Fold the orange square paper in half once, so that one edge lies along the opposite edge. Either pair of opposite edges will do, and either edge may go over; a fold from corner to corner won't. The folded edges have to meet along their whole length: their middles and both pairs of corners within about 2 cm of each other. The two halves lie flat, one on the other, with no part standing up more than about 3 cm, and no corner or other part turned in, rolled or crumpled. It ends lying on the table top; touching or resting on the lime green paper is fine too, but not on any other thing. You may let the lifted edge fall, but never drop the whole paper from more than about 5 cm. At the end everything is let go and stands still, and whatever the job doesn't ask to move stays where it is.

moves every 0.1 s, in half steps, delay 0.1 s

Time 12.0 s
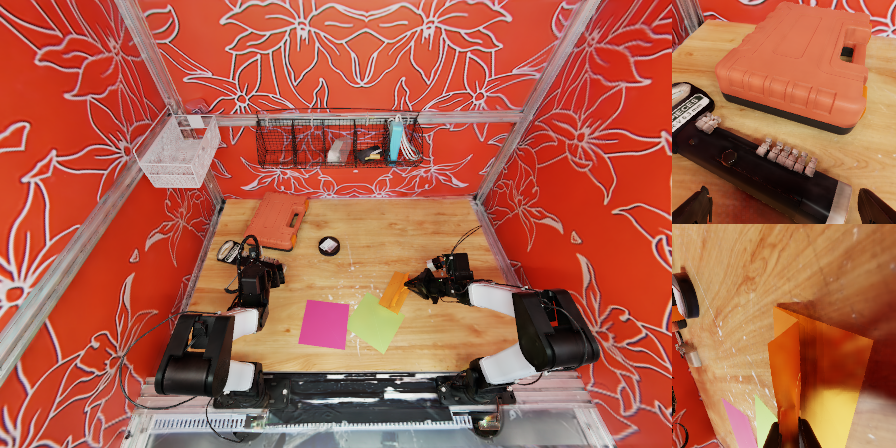C550 R560709362435566538557575466008 L441699376484543589598499518087

hold
R505498496
R512500494
R516502492
R514504491
R507504490497498500519
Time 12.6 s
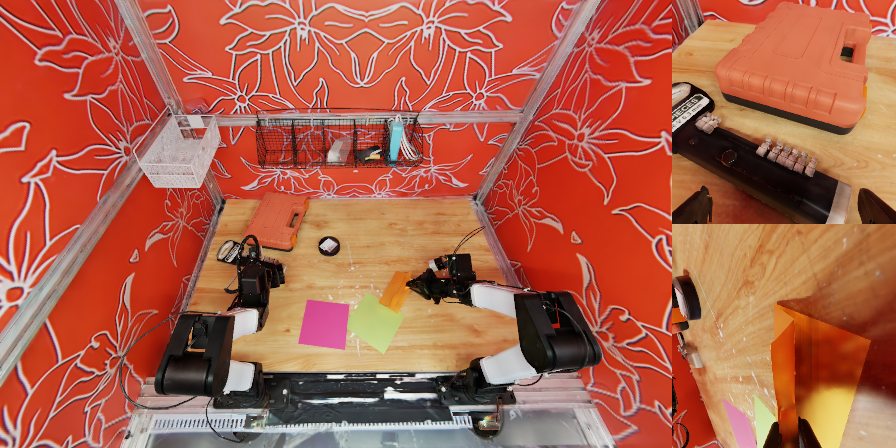C550 R562709362435565539556576467008 L441699376484543589598499518087

R503502490497498500519
R502502491497498500515
R502502491
R502504491
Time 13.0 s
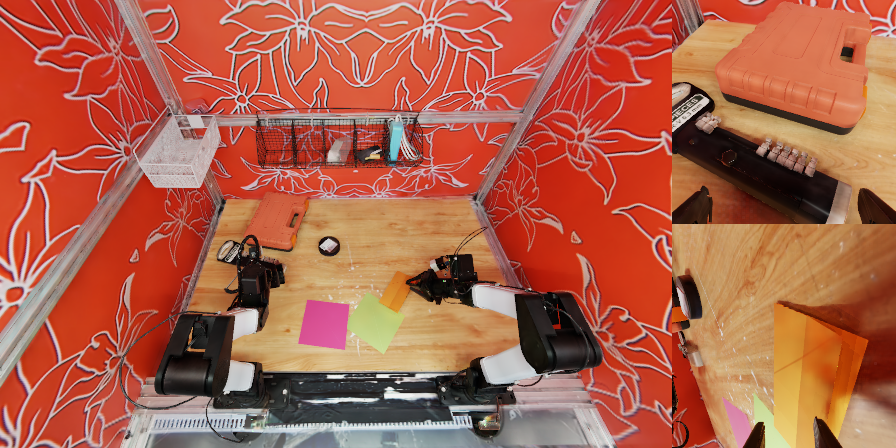C550 R563709361435565539556576468026 L441699376484543589598499518087

R500504490
R511484486492500494500
R525464481491500488500
R531432483485500476500
